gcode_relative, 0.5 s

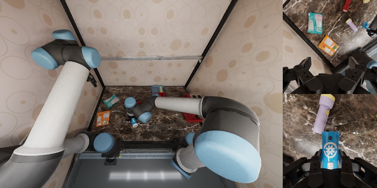R 199 126 126, 0 0 -100, 38 -93 0, 34. L 319 396 468, 0 0 -100, -65 -76 0, 85. Camera -127 56 884, 64 -1 -77, -1 -100 0

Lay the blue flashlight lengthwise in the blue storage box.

T1 G91 G1 X129.6 Y-15.5 Z6.4 A0.2 B0.1 C-6.2 S0.0
